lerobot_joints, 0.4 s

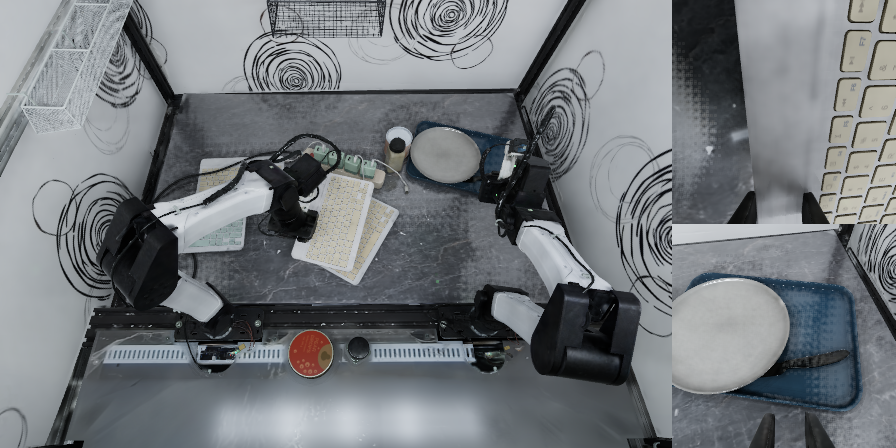R joints -11 59 28 -2 0 1, 320 -357 133, 81 -14 -57, -17 -98 -1, 21. L joints -46 85 60 -57 8 -26, 188 116 92, 1 -12 -99, -28 -95 11, 26. Camera -168 28 854, 45 0 -89, -1 -100 -1
{"right_j1.pos": -10.7, "right_j2.pos": 59.5, "right_j3.pos": 27.9, "right_j4.pos": -1.9, "right_j5.pos": 0.3, "right_j6.pos": 0.7, "right_grip.pos": 23, "left_j1.pos": -45.7, "left_j2.pos": 84.7, "left_j3.pos": 59.6, "left_j4.pos": -56.9, "left_j5.pos": 7.6, "left_j6.pos": -26.4, "left_grip.pos": 29}

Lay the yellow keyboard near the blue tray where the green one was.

{"right_j1.pos": -10.7, "right_j2.pos": 59.5, "right_j3.pos": 27.9, "right_j4.pos": -1.9, "right_j5.pos": 0.3, "right_j6.pos": 0.7, "right_grip.pos": 23, "left_j1.pos": -22.3, "left_j2.pos": 84.4, "left_j3.pos": 53.1, "left_j4.pos": -55.4, "left_j5.pos": 9.3, "left_j6.pos": 12.1, "left_grip.pos": 16}
